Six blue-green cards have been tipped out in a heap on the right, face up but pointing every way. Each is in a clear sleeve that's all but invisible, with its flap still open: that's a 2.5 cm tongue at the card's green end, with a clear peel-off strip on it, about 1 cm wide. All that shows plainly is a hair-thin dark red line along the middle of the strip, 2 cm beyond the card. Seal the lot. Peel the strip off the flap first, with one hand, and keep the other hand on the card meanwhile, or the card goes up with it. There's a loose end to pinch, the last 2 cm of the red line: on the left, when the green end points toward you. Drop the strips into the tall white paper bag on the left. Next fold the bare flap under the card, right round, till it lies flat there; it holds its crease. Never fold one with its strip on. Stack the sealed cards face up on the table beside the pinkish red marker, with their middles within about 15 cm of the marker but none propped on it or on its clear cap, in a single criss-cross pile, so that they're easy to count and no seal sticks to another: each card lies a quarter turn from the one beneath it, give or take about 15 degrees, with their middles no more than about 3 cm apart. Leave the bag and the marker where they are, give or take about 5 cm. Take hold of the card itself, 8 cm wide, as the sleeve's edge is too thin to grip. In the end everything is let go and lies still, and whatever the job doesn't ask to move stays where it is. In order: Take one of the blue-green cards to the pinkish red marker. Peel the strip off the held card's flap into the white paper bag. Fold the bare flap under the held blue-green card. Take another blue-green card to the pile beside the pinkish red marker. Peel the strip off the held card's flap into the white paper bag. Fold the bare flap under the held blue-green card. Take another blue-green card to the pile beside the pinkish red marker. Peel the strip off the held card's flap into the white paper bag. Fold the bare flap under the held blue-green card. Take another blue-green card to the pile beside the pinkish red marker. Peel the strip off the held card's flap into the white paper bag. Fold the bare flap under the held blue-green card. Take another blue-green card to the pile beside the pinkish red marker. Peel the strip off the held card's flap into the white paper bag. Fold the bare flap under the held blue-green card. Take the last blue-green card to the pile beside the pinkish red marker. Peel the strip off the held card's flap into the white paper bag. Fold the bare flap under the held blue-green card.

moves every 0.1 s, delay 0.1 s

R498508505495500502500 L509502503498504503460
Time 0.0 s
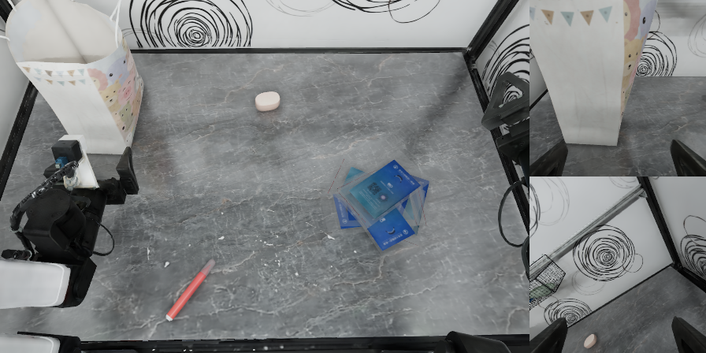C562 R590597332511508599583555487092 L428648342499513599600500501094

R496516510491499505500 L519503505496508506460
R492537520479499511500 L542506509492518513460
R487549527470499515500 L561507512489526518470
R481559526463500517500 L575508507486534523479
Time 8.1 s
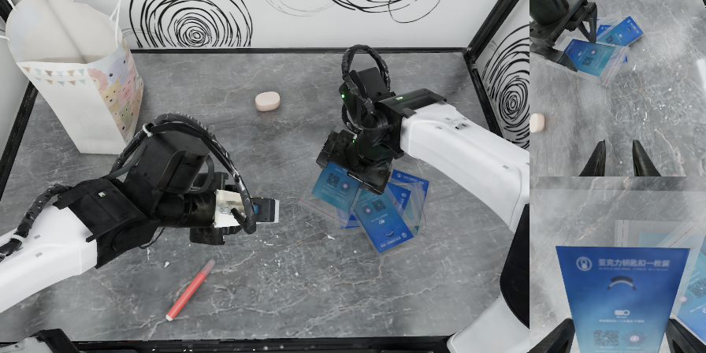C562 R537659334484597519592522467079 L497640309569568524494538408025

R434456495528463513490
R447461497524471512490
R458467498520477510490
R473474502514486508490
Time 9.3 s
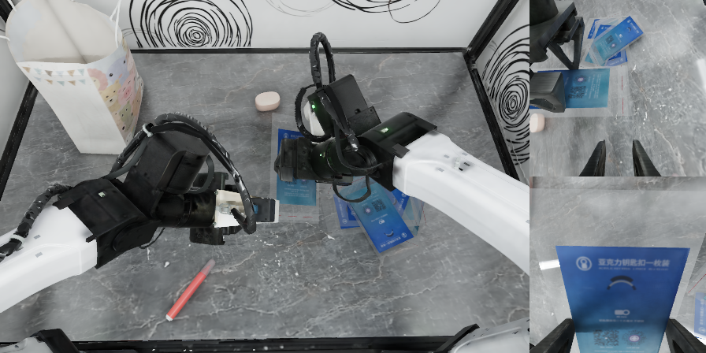C562 R518646333462586535592536511079 L497640309569568524494538408025

R499502500
R500503499
R501503500
R501503500
R501502500
R501502500
R501502500
R501502500
R501502500
R501502500
R501502500
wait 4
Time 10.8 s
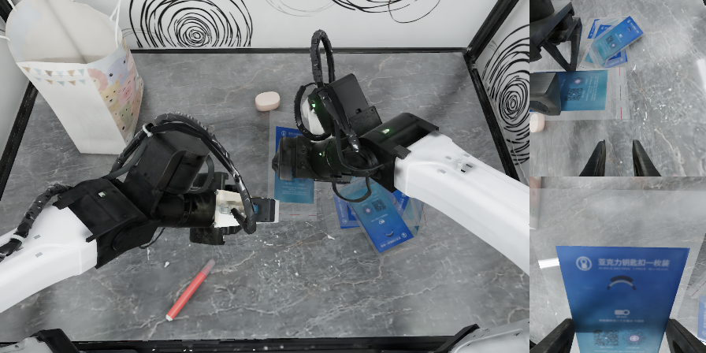C562 R517646333462586534592537512079 L497640309569568524494538408025

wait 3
L503503500499500499500
L505506501
L510512502499501497500
L515520502498501497500
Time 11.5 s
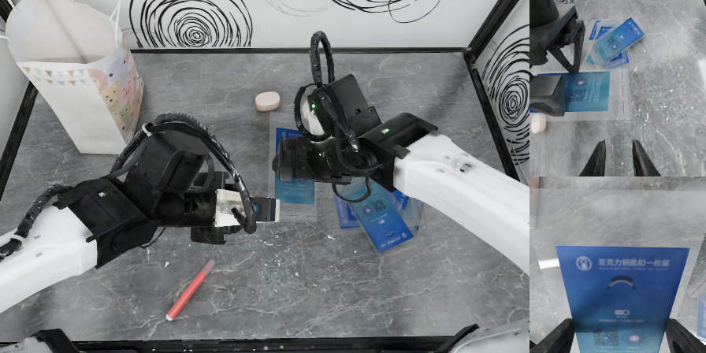C562 R517646333462586534592536512079 L497640310570567524494539408025

L516527502496501497500
L516530500495501498500
L514524500495500498500
L513519499496500498500
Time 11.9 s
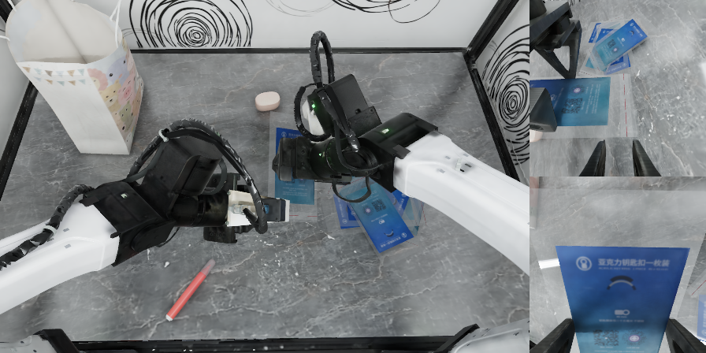C562 R517646333462586534592536512079 L503645311572565524494539408025

L510516498496500499500
L506516498496500499500
L503515498496500500500
L501514497496500501500
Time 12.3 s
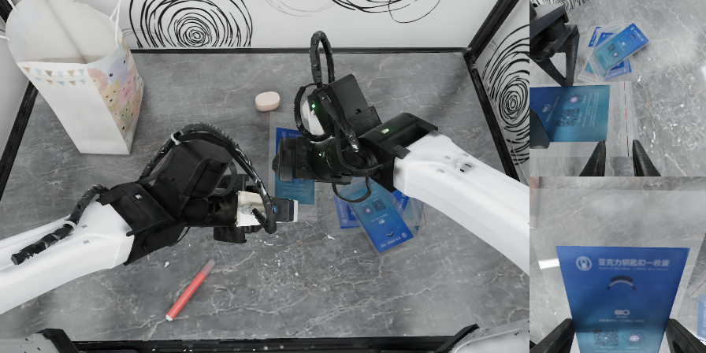C562 R517646333462586534592536512079 L505646312573564524495540408025

L500514496496500501500
L499514495496500501500
L499514495496500501500
L499515495495500502500
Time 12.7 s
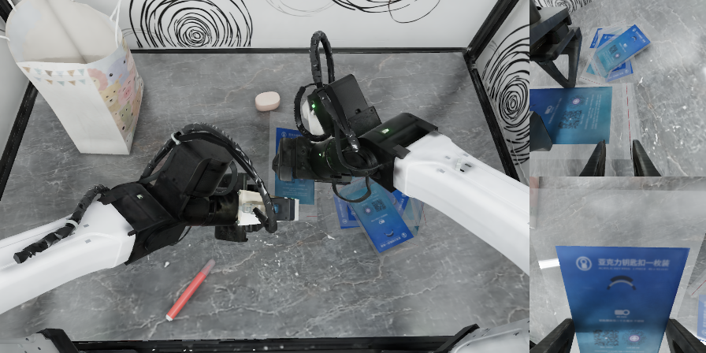C562 R517646333462586534592536512079 L506646312574563524495540409025

L499513495495500502476
L499509496497500501476
L499504497498500500491
L499502498
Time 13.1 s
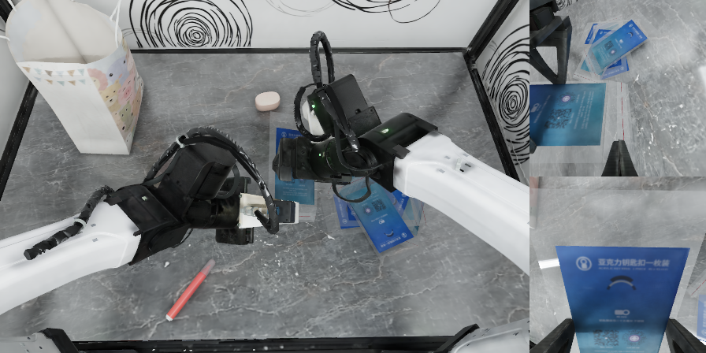C562 R517647333462586534592536512079 L506650312573565522495537407000

hold
hold
L500499498
L501497498
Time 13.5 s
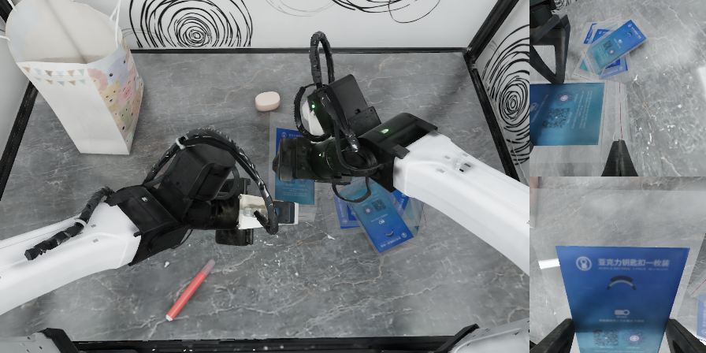C562 R517647333462586534592536512079 L506650311573565522495537407000

L504493497
L506490495
L508483495501501498500
L509476497502501495500
L509465496502502488500
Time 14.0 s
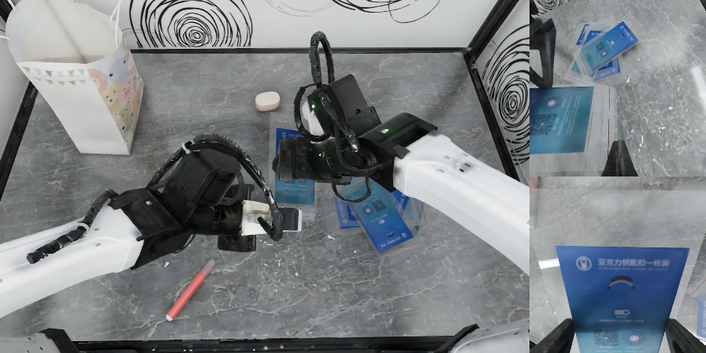C562 R517647333462586534592536512079 L507650308573566519493534406000

L509456493503504482500
L509449488503507475500
L507449485502509472500
L506458488502509475500
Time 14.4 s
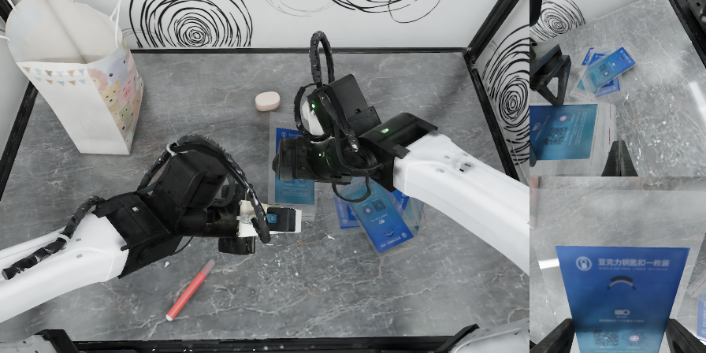C562 R517646333462586534592536512079 L509641303584552514494535406000

L506462493502507479500
L505470497503505485500
L503476500503502490500
L501481502504501493500
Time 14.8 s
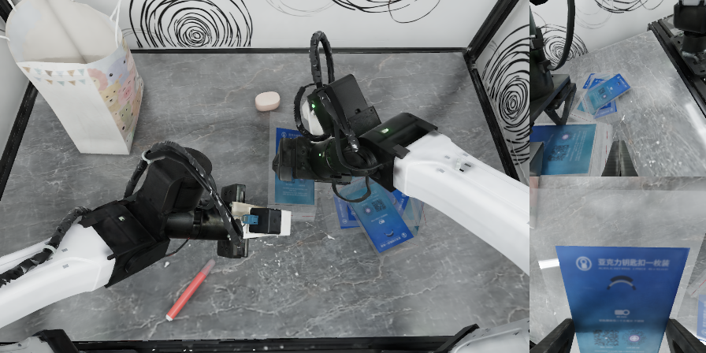C562 R517646333462586534592536512079 L510635301591540508493534406000

L500485503504500495500
L499487503504499496500
L499488504503499496500
L499490504503499497500
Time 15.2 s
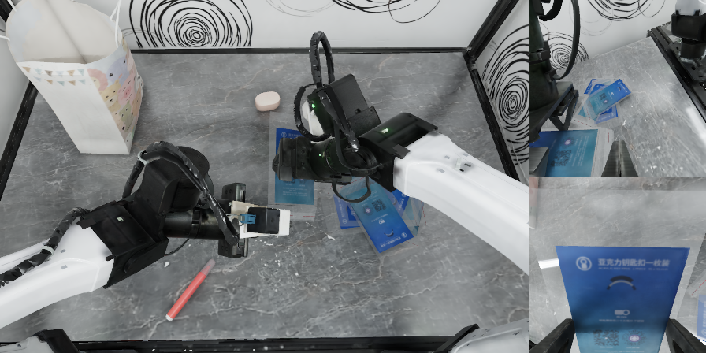C562 R517646333462586534592536512079 L510633301593537508494535407000

L500494503
L500497501
hold
hold
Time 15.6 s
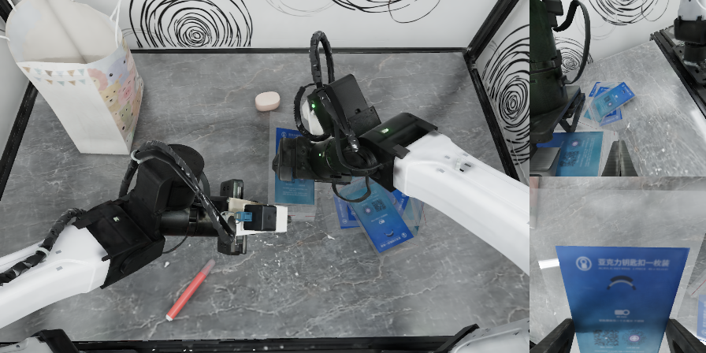C562 R517646333462586534592536512079 L510631302593535509495537407000

hold
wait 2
L497499500500500500524
L494498500500500500524
L486500501500499503517
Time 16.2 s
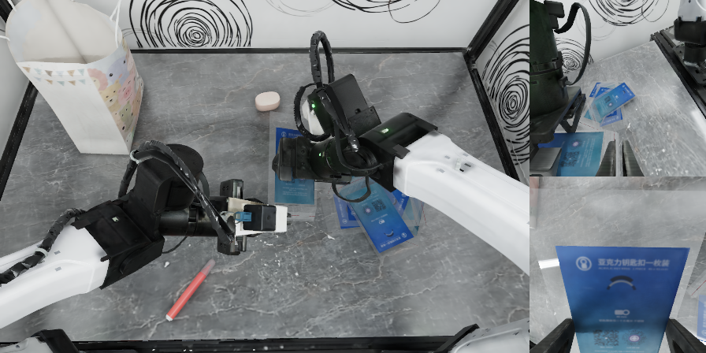C562 R517646333462586534592536512079 L510630302593534510496538407023

L480504501499498507500
L477516504499496514500
L476526507499494521500
L477533512499492525500
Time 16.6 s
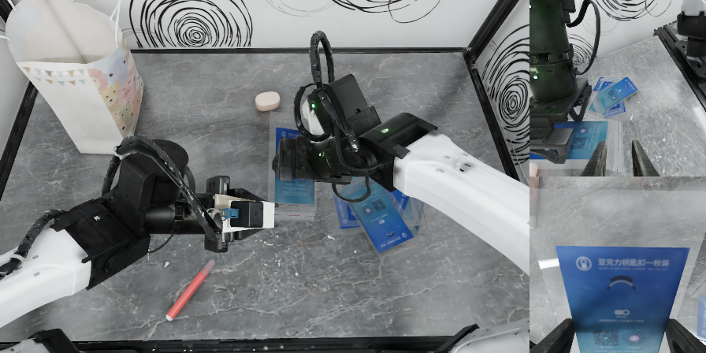C562 R517646333462586534592536512079 L504632303590541513496537407024

L477534516500491527500
L480531515500492524500
L483529513499493521500
L487521508499495515500
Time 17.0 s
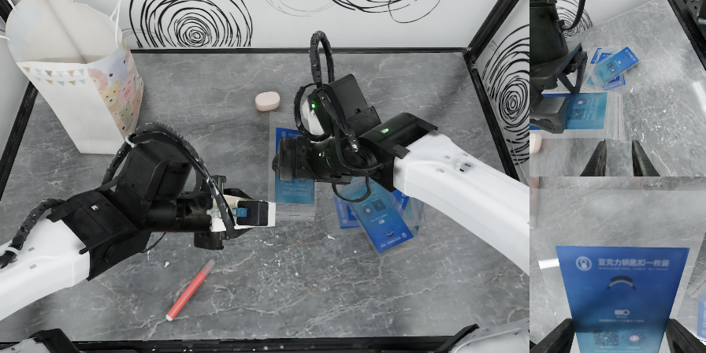C562 R517646333462586534592536512079 L499639306579558519495537407024

L491513506500497510500
L495507504500498506500
L498504504500499504500
L499503504500499503500
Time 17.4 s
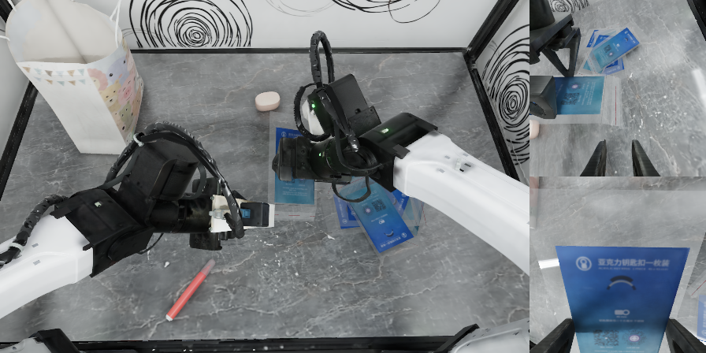C562 R517646333462586534592536512079 L497641307575563521495537407024

L499502503500500503500
L499502503
L499502502
L499502501
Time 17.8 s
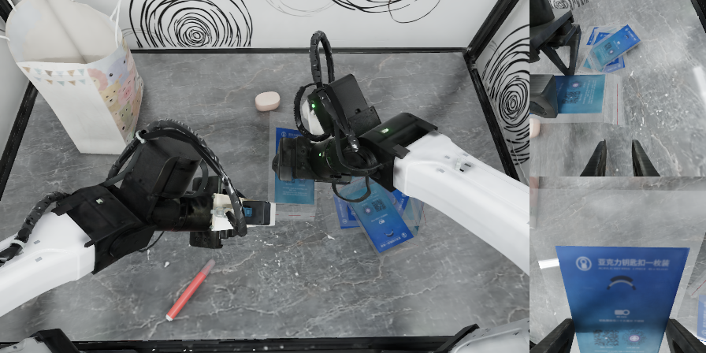C562 R517646333462586534592536512079 L497641308573564521495537407024

hold
hold
hold
hold
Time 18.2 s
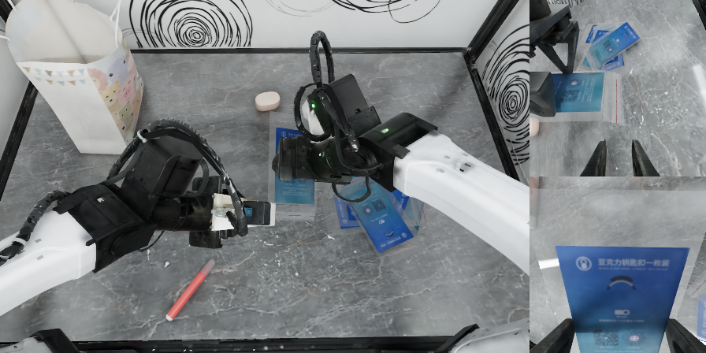C562 R517646333462586534592536512079 L497642308573565521494537407024

L503502501504501500500
L505505502507502501500
L509512505516506502500
L513519506522508503500
L514524506523509503500
L514522508522508503500
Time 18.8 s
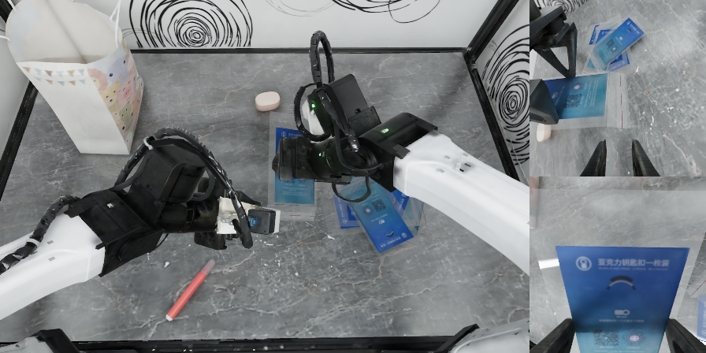C562 R517646333462586534592536512079 L499647309572564526487550414024

L514513510517505500500
L514507508512503499500
L511504505508502498500
L508504502505501498500
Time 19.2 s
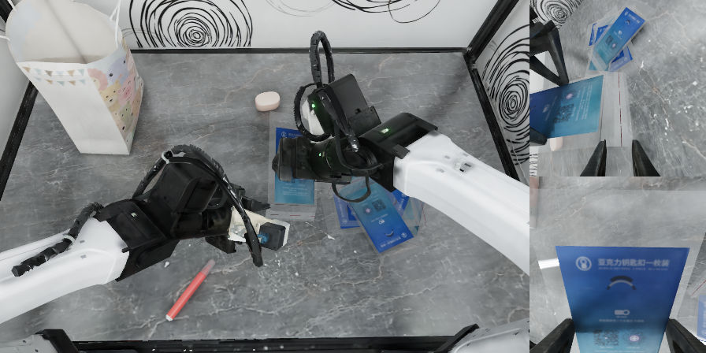C562 R517646333462586534592536512079 L503650313572562531483560422024

L505503500503501499500
L504503498
L503502497
L503502497
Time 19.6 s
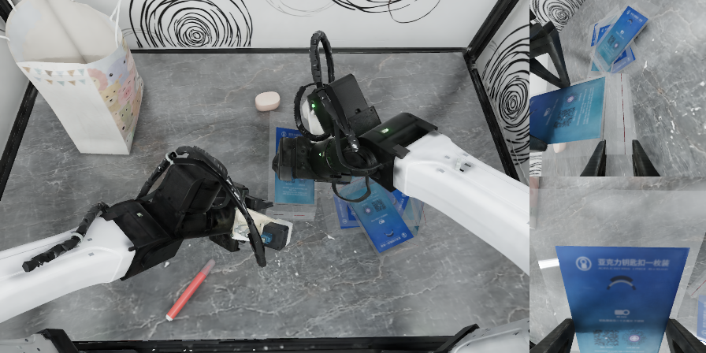C562 R517646333462586534592536512079 L504651313572561532483561423024

L503502497
L503502497
L502502497501501499477
L500503498500500499477
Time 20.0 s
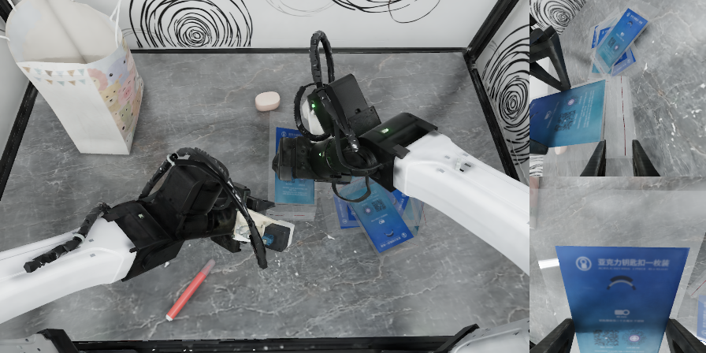C562 R517646334462586535592536512079 L504651312573561532482562423010

R500501498 L500500500500500499491
R500501497 L500500500500500499491
R500501497 L500500500500500499491
R500501497 L501499500497499499491
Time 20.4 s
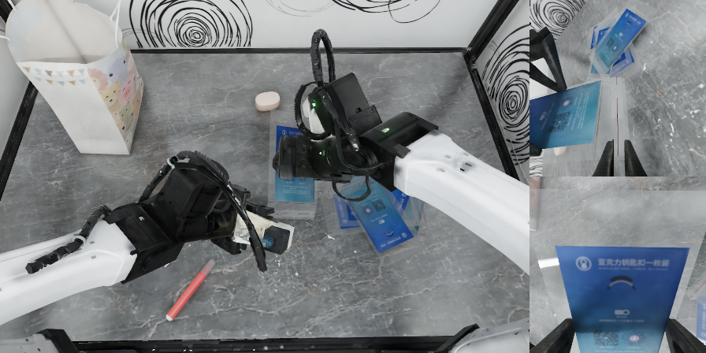C562 R518646334462586535592536512079 L504651313573560532482562424010

R499501497 L502497499495498499491
R499501498 L504493497488495498491
R499501498 L506490496482493498491
L509485494478492497491
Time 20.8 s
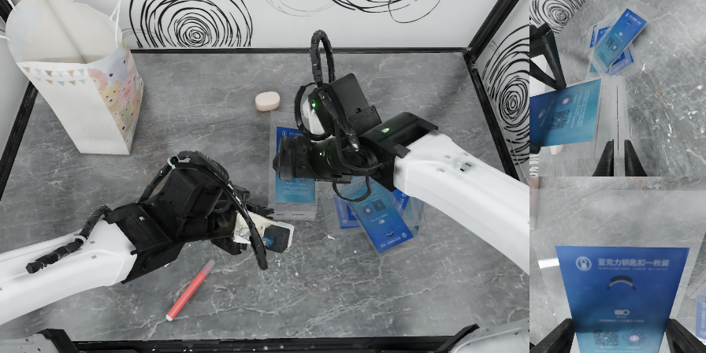C562 R518646333462586535593536512079 L505651312573562530485557419010

L510483493477492496491
L509480492480494494491
L509477491484496492491
L509470487489501486491
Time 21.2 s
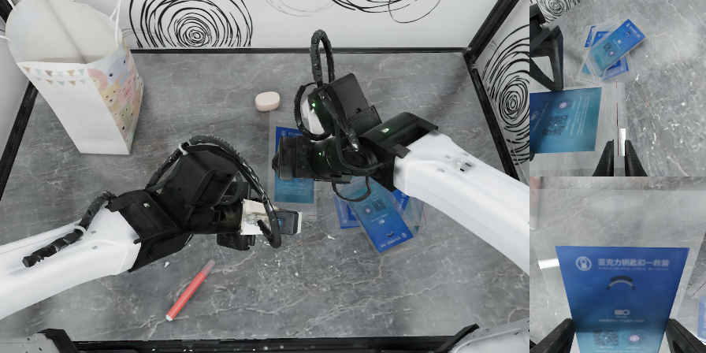C562 R517646333461586534592537512079 L507649310573565523492541409010

R502501501 L509462485493505481491
R503501502 L509452481496509474491
R503501503 L507450479498510471491
R503500503 L505460481498509476491
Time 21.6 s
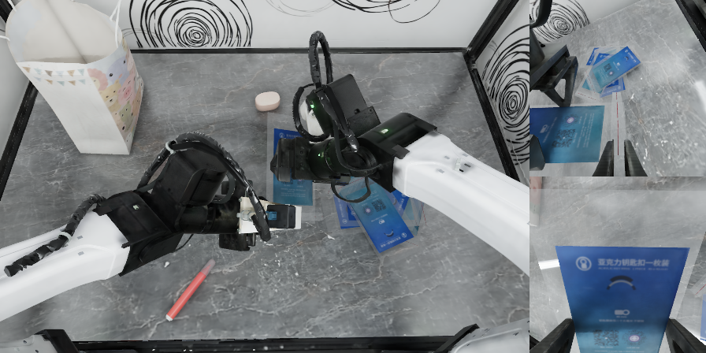C562 R516646332461586533592537513079 L509641307583553518495538408010

R502500502 L505468484498509481491
R502500502 L504476489498507487491
L501483493499504492491
L499488494499503496491
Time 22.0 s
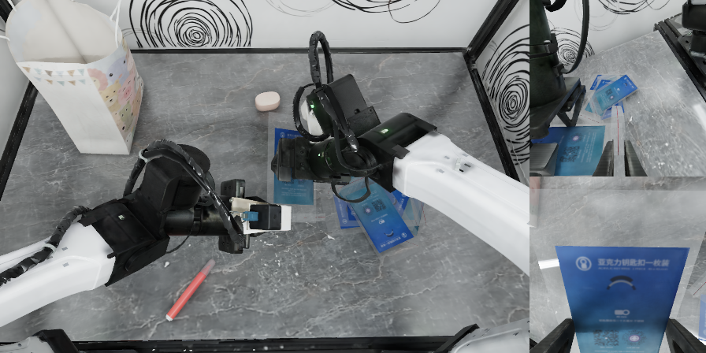C562 R517646333461586534592537512079 L511634303592538512496538407010

L498491495499502497491
L498493495499502498491
L498494496
L498495497
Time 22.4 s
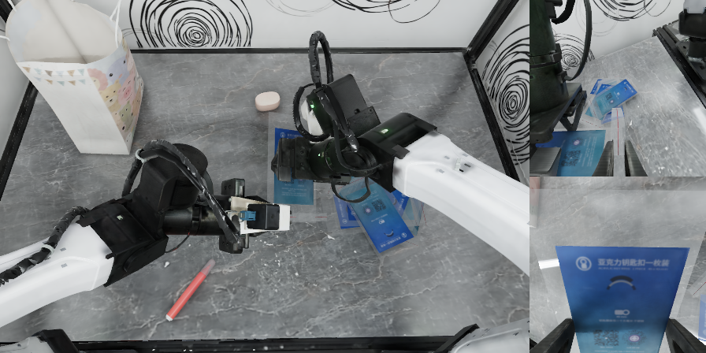C562 R517646333461586534592537512079 L511632303593536510496538408010

L498498498
L499501498
L499503499
L499503499
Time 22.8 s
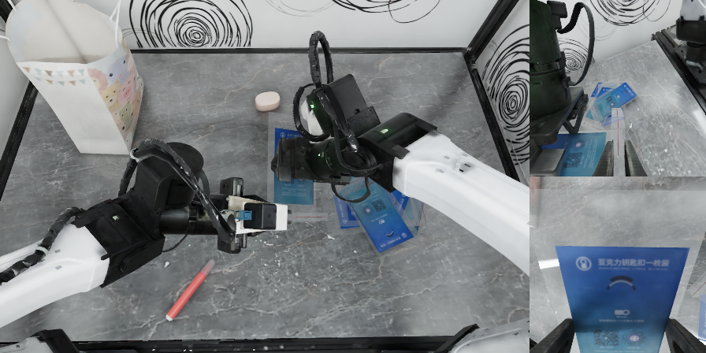C562 R517646333461586534592537512079 L510631302593535510495538408010

L499503499
L499502500
L500502500
hold
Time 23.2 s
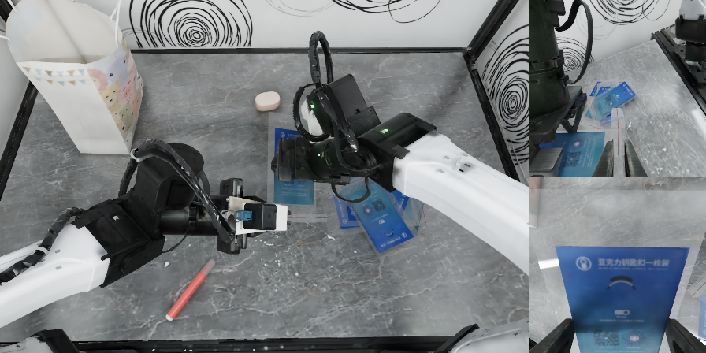C562 R517646333461586534592537512079 L510631302593536509495537407010

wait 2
L500505502
L500510504
L501522509
L503531513
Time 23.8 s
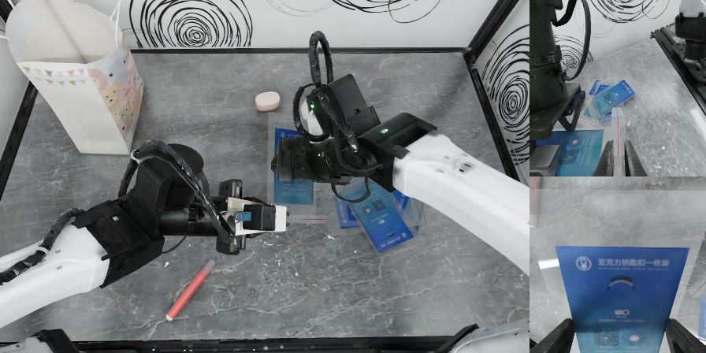C562 R517646333461586534592537512079 L510634302593536509495536407010

L503537516
L502535516
L500525515504501497491
L499519514506502496491
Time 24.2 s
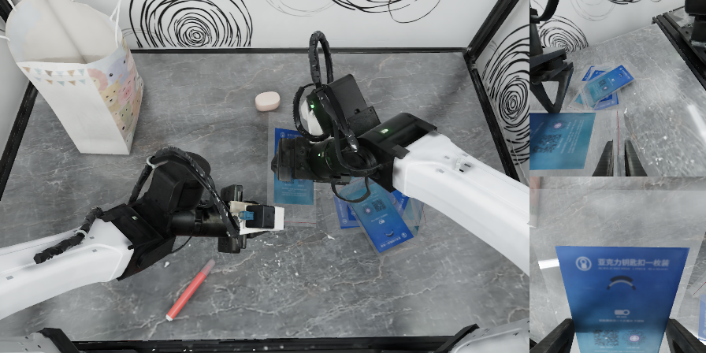C562 R517646333461586534592537512079 L509648307591540509496532405010

L498514512506502496491
L497513510506502496491
L497514509505502497491
L496514508504502498491
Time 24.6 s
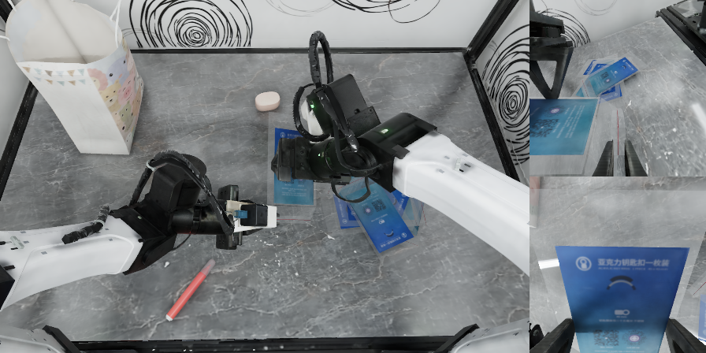C562 R517646333461586534592537512079 L507653310592538510497534406010

L497512509504502498491
L497510509504502498491
L499505511503502498491
L501501513503502499491
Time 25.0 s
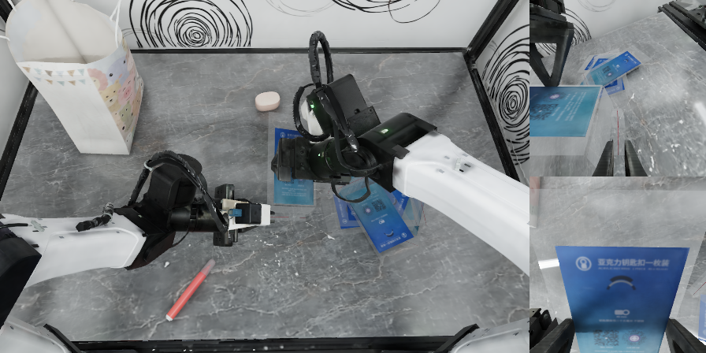C562 R517646333461586534592537512079 L505657313592537510497534406010

L503495516503502499491
L505491520504502499491
L505490519503502499491
L505493515
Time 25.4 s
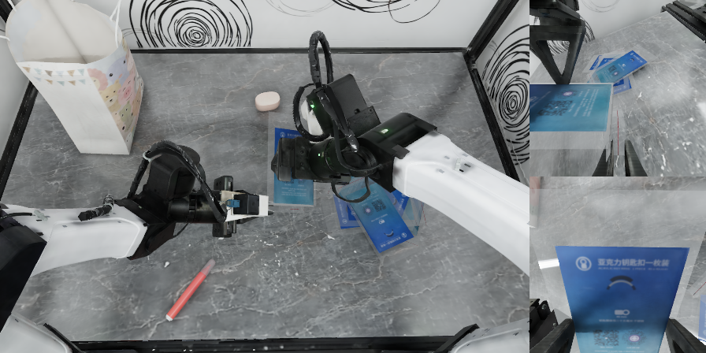C562 R517646333461586534592537512079 L505655318593536511497536407010

L506493508
L506493504
L506493502
L506492501
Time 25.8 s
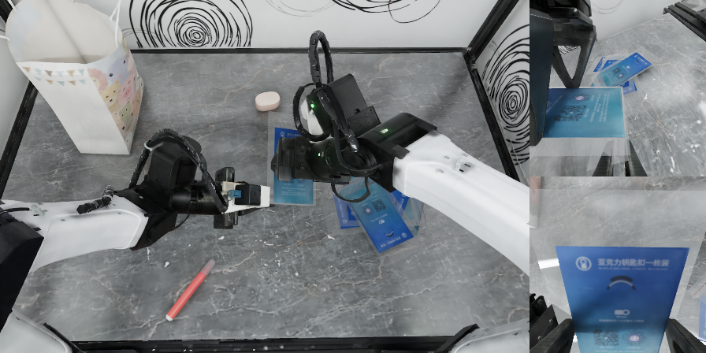C562 R517646333461586534592537512079 L506654319593536510497535406010

L505492502
L505491503503501499491
L506490503503501499491
L506490503503501499491
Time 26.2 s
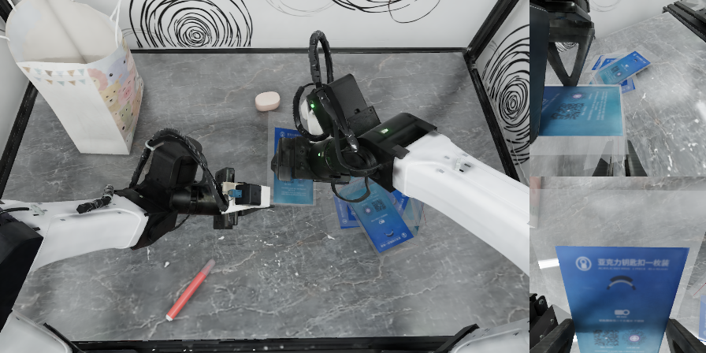C562 R517646333461586534592537512079 L505654319592537510496534406010

L506490503503501499491
L505491503503501499491
L503494502
L501497501
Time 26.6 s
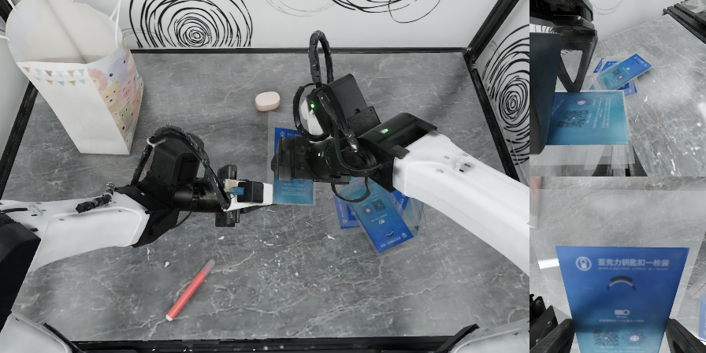C562 R517646333461586534592537512079 L507652319593537509496535406010

L501497501
L501497501
L501498501
L501498501
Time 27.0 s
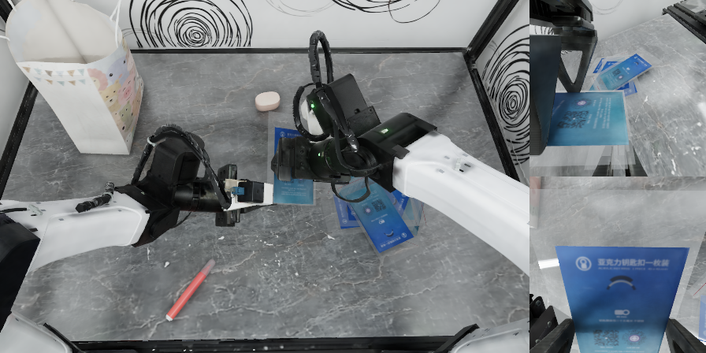C562 R517646333461586534592537512079 L507652319593537510496535407010

L501498501
L501498501
L501498501
L501498501
L501498501
L500498501
L500498501
L500498501
L500498501
L500498501
L500498501
L500498501
L500498501
L497497501501498499491
L493496501501496499491
L481493499501490499491
R500502499 L471491497501484499491
R502503499 L460484501499476499491
R504504500 L455479509497470499491
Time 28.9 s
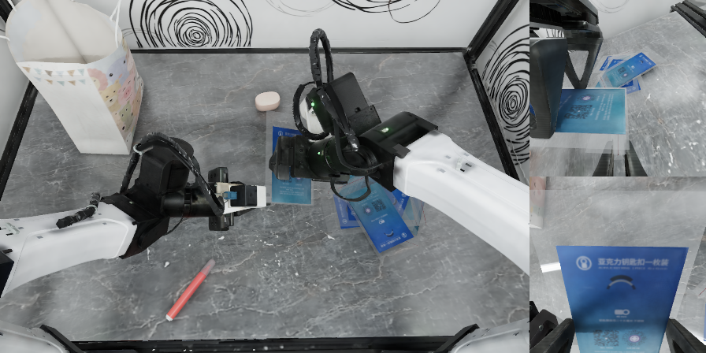C562 R516645333459585533591539512079 L501648318591535521506539408010

R505504501501500497490 L452475529492466499491
R507508495499500496490 L448475551489461500491
R499510491497501497490 L443486560481461502491
R492511488495502499490 L444492558476464502491
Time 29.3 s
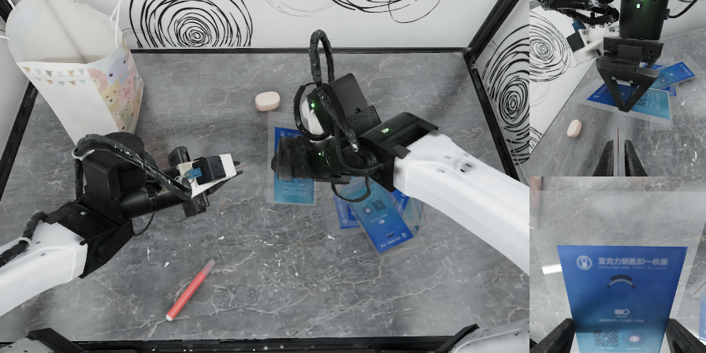C562 R518647332463586534593536511079 L488629330582527550538540417010

R482518477489505498490 L438492550475466500491
R473527465483509497490 L435490543475467499491
R470536453479513494490 L431491533475467497491
R472538449478516492490 L430489527476468496491
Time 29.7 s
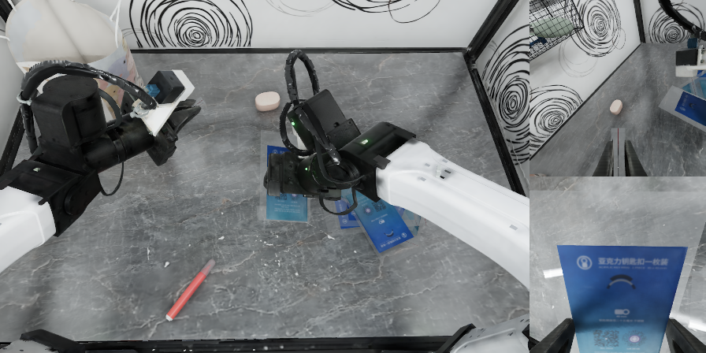C562 R511654322469592523595531504079 L470614348563530571565529430010

R477534447480520490490 L427488517476468495491
R480532446482522488490 L424487512477467494491
R485530446485523486490 L423488502478467492491
R489529446488524484490 L423489495478467491491
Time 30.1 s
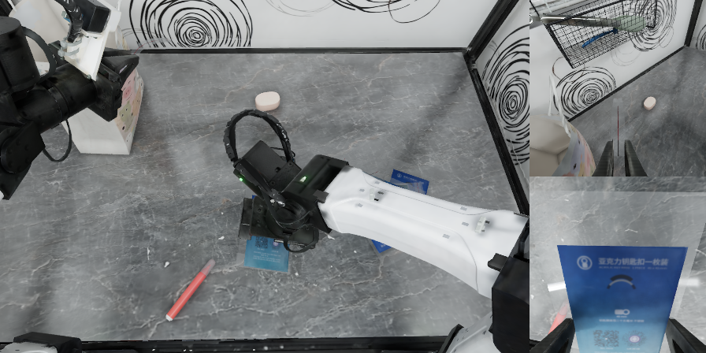C562 R504666303484598507598517487079 L447598355541532585586518452010

R495527456491522485490 L427493491479468491491
R499525464494519486490 L432494490480469490491
R501520481497515491490 L446508504481474492491
R500517492499511495490 L458520520481479493491
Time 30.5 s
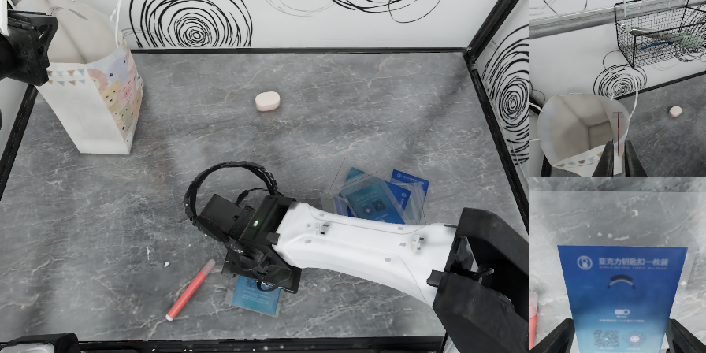C562 R503674289499600501596501473079 L426582354518534592597508478010

R499514499500508498490 L472539540481484494491
R499514500500506499490 L478551552481486496491
R500513499500504499490 L482552553483487497491
R500512499500503499490 L484545551486488498491
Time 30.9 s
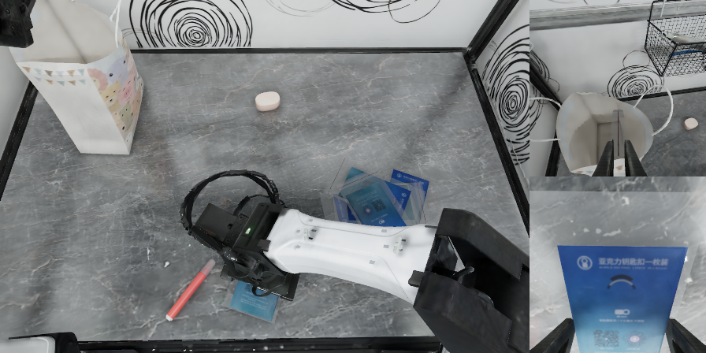C562 R502676289500600501595500469079 L420587369508542590599503489010

R500509499500503499490 L489537539489490499491
R500508499 L491533528491492499491
R501507498500503499490 L492530515492493499491
R501507498499502498490 L493526508492495499491
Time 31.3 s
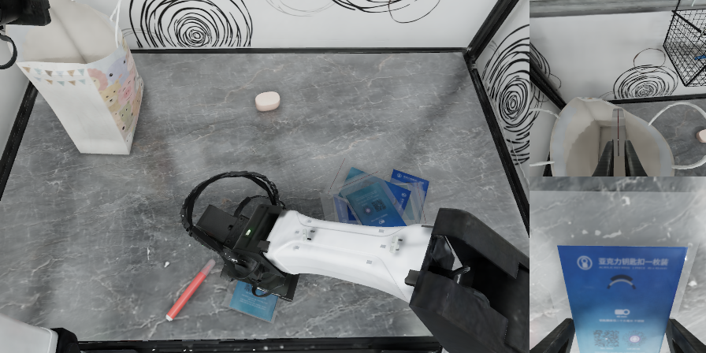C562 R502677289500600501595501468079 L419591379504545589600502495010

R501507498 L494524506493496499491
R500505498 L495524505493497499491
R499502499500501499514 L495527505492497499491
R499500499500501500514 L495528505492497499491
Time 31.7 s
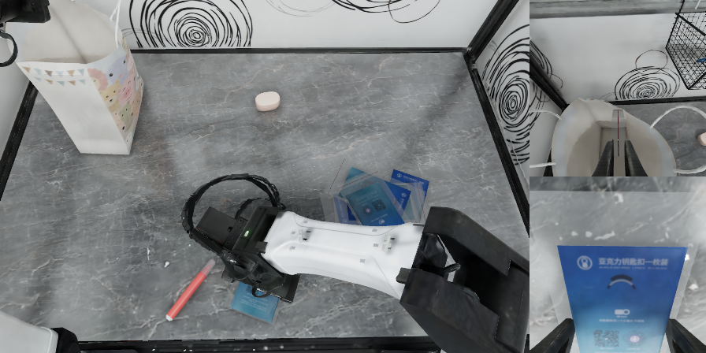C562 R503679289502600500594499467080 L418590379503544590600502496010

R499499500500500501512 L496526504492497499491
L497519501494498500491
L498511498496498500491
L499505497
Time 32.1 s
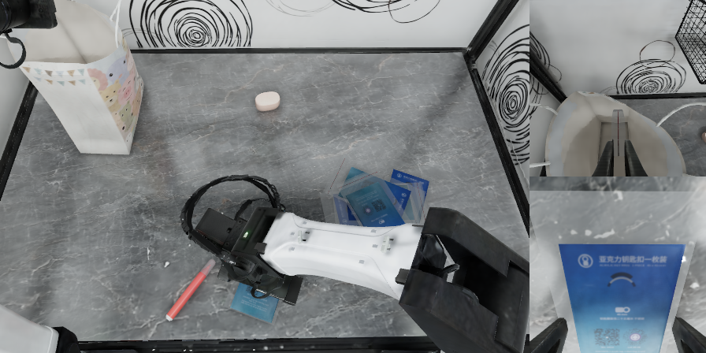C562 R503679289502600500594499466092 L417596381501549587600501498010

L500503498499500500515
L501503498499500500515
L501502498499501500513
L501502499
